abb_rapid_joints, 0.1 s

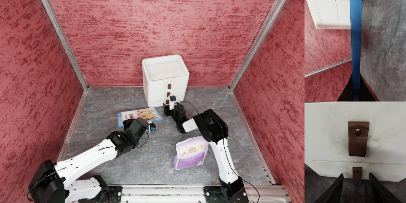R joints 27 138 70 54 8 2, 546 -58 44, 92 31 -23, 32 -95 0, 59. L joints -46 69 47 -24 -43 54, 300 164 193, 84 12 -53, -52 -7 -85, 9. Camera -123 60 879, 64 -1 -77, 0 -100 1
T_ROB_R: MoveAbsJ [26.7,138.0,70.4,54.4,8.1,2.4], vmax, fine, tool0;
T_ROB_R: g_MoveTo 59.5;
T_ROB_L: MoveAbsJ [-45.6,68.8,46.9,-24.3,-43.2,54.3], vmax, fine, tool0;
T_ROB_L: g_MoveTo 9.0;

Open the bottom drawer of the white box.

T_ROB_R: MoveAbsJ [26.7,138.3,70.6,53.3,8.5,3.0], vmax, fine, tool0;
T_ROB_R: g_MoveTo 48.4;
T_ROB_L: MoveAbsJ [-45.6,68.8,46.9,-24.3,-43.2,54.4], vmax, fine, tool0;
T_ROB_L: g_MoveTo 0.0;
